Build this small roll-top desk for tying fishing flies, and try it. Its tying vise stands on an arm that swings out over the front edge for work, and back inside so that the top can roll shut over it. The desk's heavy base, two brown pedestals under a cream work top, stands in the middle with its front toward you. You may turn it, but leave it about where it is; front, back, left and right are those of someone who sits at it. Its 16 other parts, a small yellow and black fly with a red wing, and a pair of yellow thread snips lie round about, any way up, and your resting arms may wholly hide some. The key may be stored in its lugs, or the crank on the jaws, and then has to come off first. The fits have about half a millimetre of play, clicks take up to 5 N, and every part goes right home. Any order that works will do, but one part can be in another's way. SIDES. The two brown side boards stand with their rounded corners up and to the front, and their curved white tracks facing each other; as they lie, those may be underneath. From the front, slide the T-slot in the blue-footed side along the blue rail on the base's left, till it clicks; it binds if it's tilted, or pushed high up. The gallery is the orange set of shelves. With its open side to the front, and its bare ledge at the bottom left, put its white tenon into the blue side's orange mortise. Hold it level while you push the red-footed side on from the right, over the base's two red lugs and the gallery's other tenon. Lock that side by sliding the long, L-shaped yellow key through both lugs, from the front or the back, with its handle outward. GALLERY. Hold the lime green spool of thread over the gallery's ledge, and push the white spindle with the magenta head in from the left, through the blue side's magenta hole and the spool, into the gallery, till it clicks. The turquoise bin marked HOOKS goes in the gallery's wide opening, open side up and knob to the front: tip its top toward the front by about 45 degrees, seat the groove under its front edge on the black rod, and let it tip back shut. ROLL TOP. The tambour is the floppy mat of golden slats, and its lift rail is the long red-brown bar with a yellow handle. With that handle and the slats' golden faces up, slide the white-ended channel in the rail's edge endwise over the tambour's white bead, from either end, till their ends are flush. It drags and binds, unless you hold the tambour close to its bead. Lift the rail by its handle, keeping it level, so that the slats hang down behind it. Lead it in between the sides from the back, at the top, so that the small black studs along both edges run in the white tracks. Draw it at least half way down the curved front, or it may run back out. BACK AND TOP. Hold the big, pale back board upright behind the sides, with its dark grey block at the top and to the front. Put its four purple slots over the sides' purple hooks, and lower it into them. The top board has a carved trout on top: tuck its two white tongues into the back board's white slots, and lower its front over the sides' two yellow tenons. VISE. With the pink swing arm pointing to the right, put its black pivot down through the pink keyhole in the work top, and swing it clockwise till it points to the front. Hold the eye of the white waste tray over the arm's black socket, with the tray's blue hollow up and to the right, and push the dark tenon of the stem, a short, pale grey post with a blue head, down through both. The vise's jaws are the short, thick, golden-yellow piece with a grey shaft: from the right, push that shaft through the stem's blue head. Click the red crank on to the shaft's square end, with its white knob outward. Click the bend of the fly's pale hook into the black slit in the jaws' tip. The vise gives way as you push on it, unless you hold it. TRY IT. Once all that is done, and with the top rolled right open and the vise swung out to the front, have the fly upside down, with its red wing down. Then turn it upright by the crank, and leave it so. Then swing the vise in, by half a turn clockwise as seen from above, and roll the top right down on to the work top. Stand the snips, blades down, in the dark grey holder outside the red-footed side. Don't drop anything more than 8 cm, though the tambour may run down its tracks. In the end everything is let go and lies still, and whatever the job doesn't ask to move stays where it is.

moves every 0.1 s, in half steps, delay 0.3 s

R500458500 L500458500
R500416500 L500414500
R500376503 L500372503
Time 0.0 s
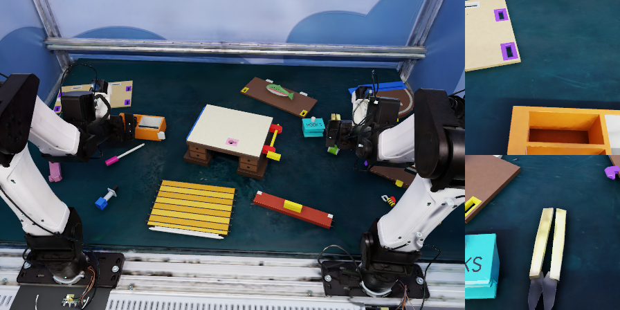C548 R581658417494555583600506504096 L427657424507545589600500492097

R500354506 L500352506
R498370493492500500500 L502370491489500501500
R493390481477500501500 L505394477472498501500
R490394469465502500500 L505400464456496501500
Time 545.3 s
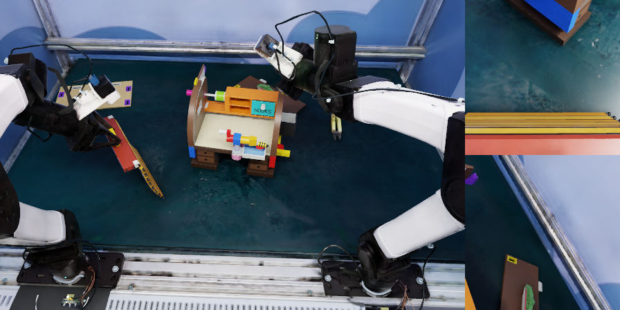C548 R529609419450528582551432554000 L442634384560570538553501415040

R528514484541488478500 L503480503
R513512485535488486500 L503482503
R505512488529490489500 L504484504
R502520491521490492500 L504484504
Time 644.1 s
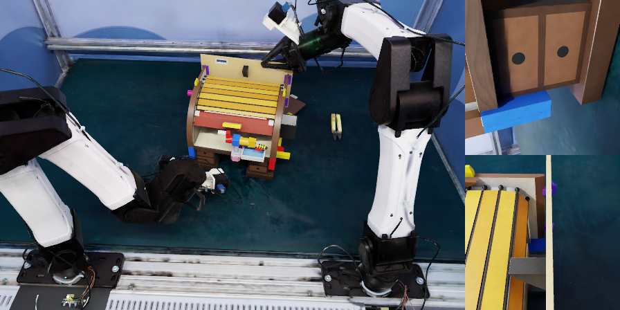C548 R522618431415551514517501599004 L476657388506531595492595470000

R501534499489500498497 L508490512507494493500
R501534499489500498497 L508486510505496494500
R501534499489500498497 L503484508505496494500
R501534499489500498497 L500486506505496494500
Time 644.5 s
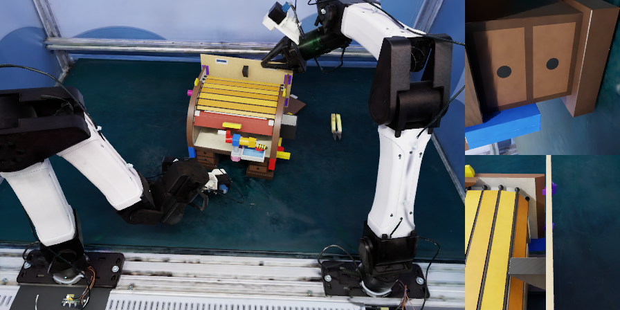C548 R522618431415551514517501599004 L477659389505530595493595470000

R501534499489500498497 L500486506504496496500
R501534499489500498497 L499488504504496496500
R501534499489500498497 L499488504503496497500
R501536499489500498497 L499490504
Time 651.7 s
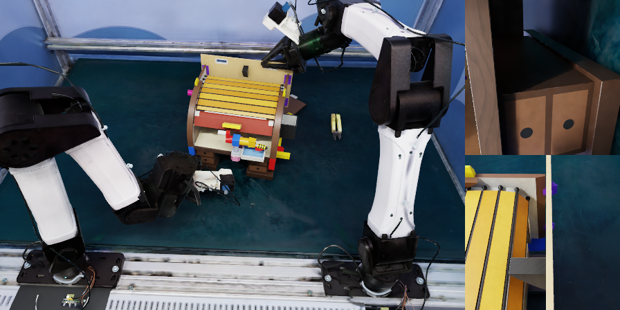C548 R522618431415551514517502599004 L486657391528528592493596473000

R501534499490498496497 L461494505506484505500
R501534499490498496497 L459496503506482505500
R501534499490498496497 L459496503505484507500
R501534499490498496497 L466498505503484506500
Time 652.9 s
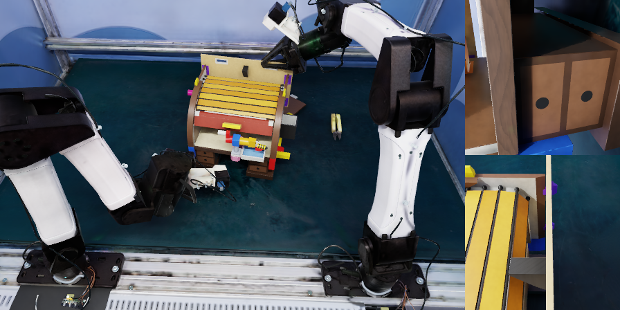C548 R522618431415551514517502599004 L481655392522525594494597476000

R501534499490498496497 L501506499
R501534499490498496497 L501506499
R501534499490498496497 L501504499
R501534499490498496497
R501534499490498496497
R501534499490498496497
R501534499489498498497 L503502503
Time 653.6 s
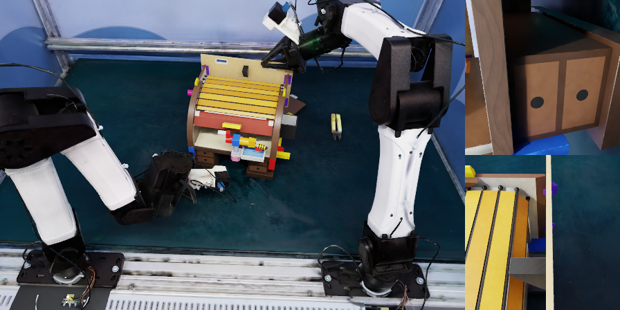C548 R522618431415551514517502599004 L481656392521526594493597475000

R501534499489498498497 L502500507
R501534499490498496497 L502500510
R501534499490498496497 L502496513
R501534499490498496497 L505496512
R501534499489498498497 L506494511500500497500
R501534499490498496497 L508492512
R501534499489498498497 L509488514
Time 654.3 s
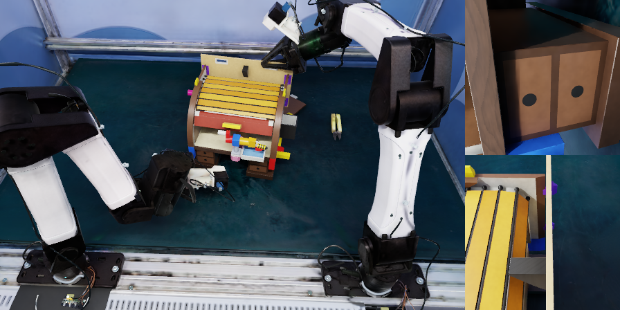C548 R522618431415551514517502599004 L480657393521527594491596474000

R501534499490498496497 L512488514
R501534499490498496497 L512488511
R501534499489498498497 L513488509
R501534499490498496497 L513488509
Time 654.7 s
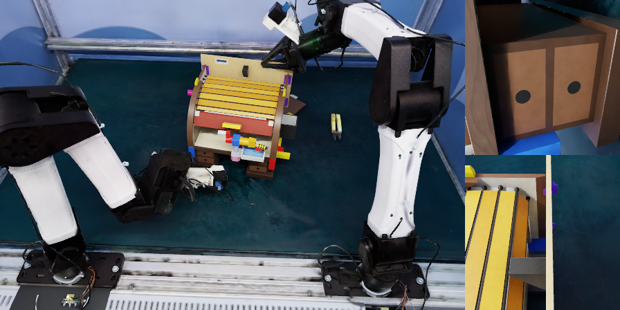C548 R522618431415551514517502599004 L479657394520528594491596473000

R501534499490498496497 L512488511
R501534499490498496497 L512486511
R501534499490498496497 L513488509
R501534499490498496497 L512488508
R500534497491498498497 L509488508504500496500
R500534497491498498497 L509486508504500496500
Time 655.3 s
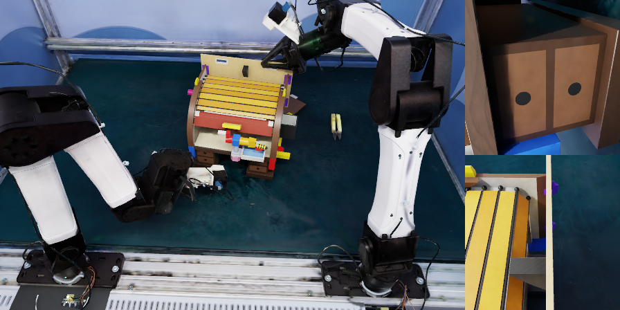C548 R522618431415551514517502599004 L479657394520528594491596473000

R501534499490498496497 L509486508504500496500
R500534497491498498497 L509486508504500493500
R500534497491498498497 L510486507504500493500
R500534497491498498497 L509486508504500493500
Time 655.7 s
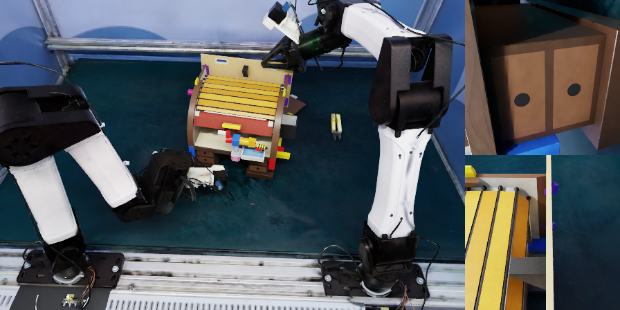C548 R522618431415551514517502599004 L479658394520528594490596473000

R500532497491498498497 L509486508504500493500
R500534497491498498497 L510486507504500493500
R500534497491498498497 L509486508504500493500
R503534497490500496497 L509486508504500493500
R504536498491502495497 L510486507504500493500
R507538498491502492497 L510486507503500494500
R510538498491504492497 L509486508503500494500
R508538497491504492497 L510486507504500493500
R508538497491504492497 L509486505504500493500
R507538498490502491497 L509486505504500493500
R508538497490502491497 L507488504504500493500
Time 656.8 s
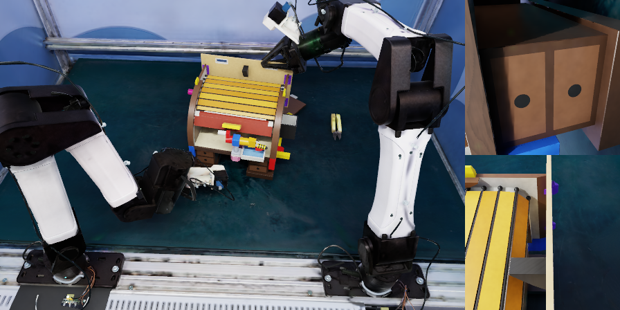C548 R522618431415551514518502598004 L479658395519528594490596474000

R508538497490502491497 L507488504503500494500
R508538497490502491497 L507488504503500494500
R507538498490502491497 L507488504503500494500
R508538497490502491497 L507488504503500494500
R508538497490502491497 L507488504503500494500
R507538498490502491497 L507488504503500494500
R507538498490502491497 L507488504503500494500
R507538498490502491497 L507488504503500494500
R508538497490502491497 L507488504503500494500
R508532497491502492497 L507488504503500494500
R507524495494502492497 L507488504503500494500
R508518494495502493497 L507488504503500494500
R508512494497502492497 L507488504503500494500
R508508494498502493497 L507488504503500494500
R510504492498504493497 L507488504503500494500
R508504491498504493497 L507488504503500494500
R507504490498504493497 L507488504503500494500
R507506490498504493497 L507488504503500494500
R504506490498504493497 L507488504503500494500
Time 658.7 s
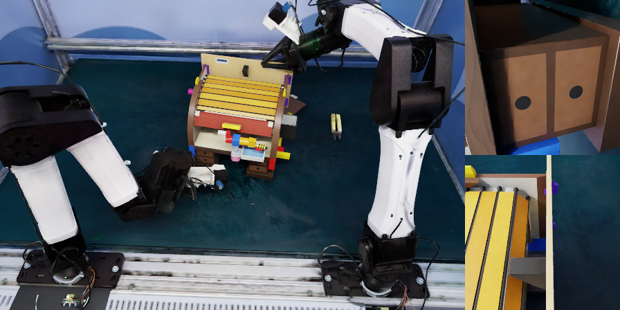C548 R523618431415551515518501598004 L479658395519528594490596474000

R504506490498504493497 L507488504503500494500
R504506490498504493497 L507488504503500494500
R502506491497504494497 L507488504503500494500
R502506491498504496497 L507488504503500494500
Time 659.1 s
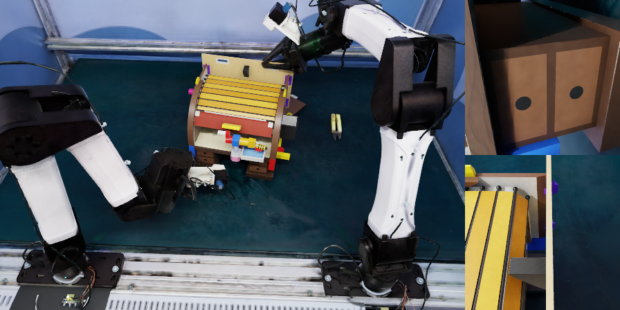C548 R523618431416552516519501598004 L479658395519528594490596474000

R502506491498502496497 L507488504503500494500
R501506493 L507488504503500494500
R501506493 L507488504503500494500
R501504493 L507488504503500494500
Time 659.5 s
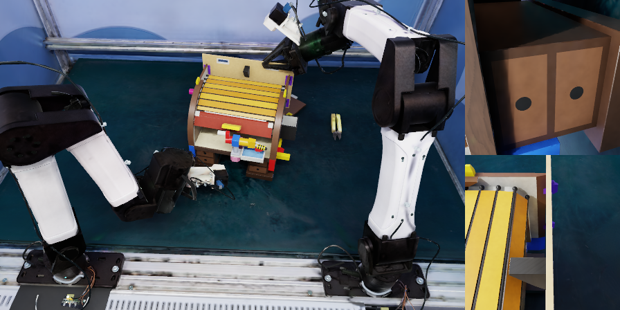C548 R523618430416552517520501598004 L480658395519528594490596474000

R501506493 L507488504503500494500
R501504493 L507488504503500494500
R501506493 L507488504503500494500
R501506493 L507488504503500494500
R501506493 L507488504503500494500
R501506493 L507488504503500494500
R501506493 L507488504503500494500
R501506496500500497514 L507488504503500494500
R500508500500500500506 L507488504503500494500
R500508500 L507488504503500494500
R502508507 L507488504503500494500
R502508504 L507488504503500494500
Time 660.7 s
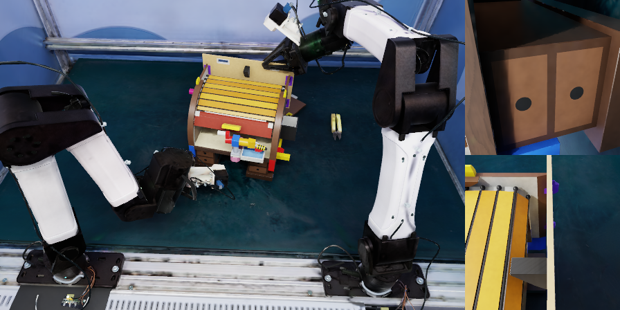C548 R523618430416552516520502598009 L480658395519528594490596474000

R502508504 L507488504503500494500
R502508504 L507488504503500494500
R502508504 L507488504503500494500
R502508504 L507488504503500494500
R502508504 L507488504503500494500
R502508504 L507488504503500494500
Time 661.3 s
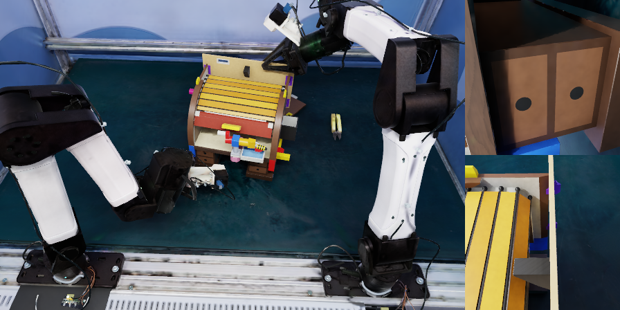C548 R523618429416552517520502598009 L480658395519528594490596474000

R502508504 L507488504504500493500
R502506504 L507488504503500494500
R503506508 L507488504503500494500
R503506508 L507488504503500494500
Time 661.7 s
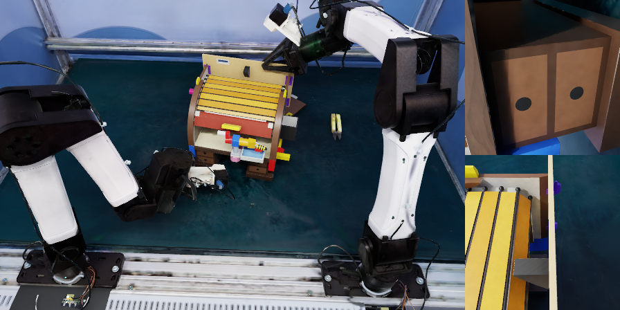C548 R523618429416551516520502598009 L480658395519528594490596474000

R505504510504502498495 L507488504503500494500
R505504512503504500495 L507488504503500494500
R505502512503504503495 L507488504503500494500
R505500512502504504495 L507488504503500494500
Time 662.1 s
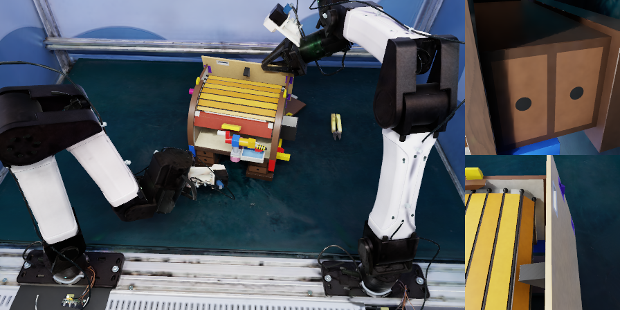C548 R523618429415551516519502598007 L480658395519528594490596473000

R503500511502504504495 L507488504503500494500
R502498510502504504508 L507488504503500494500
R502498510 L507488504503500494500
R503498508 L507488504503500494500
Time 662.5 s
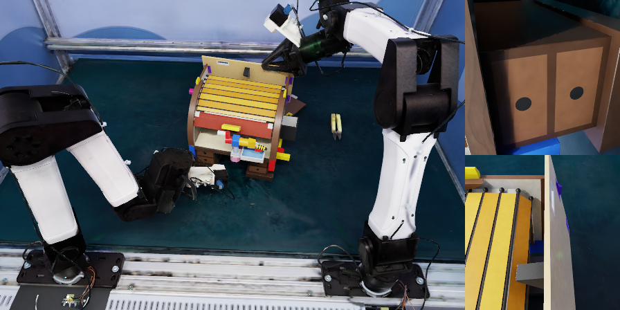C548 R523618429415550517520501598006 L480658395519528594490596473000

R503498508 L507488504503500494500
R503500506 L507488504503500494500
R503500506 L507488504503500494500
R503500506 L507488504503500494500
